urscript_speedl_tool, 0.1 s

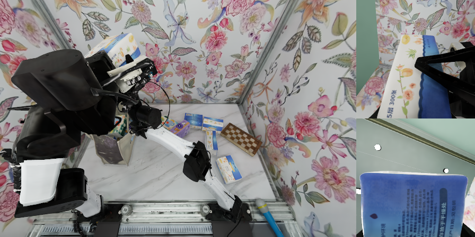R -179 187 365, -16 -96 25, -94 23 27, 94. L -174 172 318, -20 -1 98, 22 97 6, 54. Camera 793, 0 77 64, 100 0 0

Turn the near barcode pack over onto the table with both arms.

speedl(in_tool([0.011, 0.011, -0.097, -0.09, 0.02, -0.06]), a=5) # right
rq_move(0) # right
speedl(in_tool([-0.007, 0.000, -0.002, -0.02, -0.02, 0.01]), a=5) # left
rq_move(127) # left
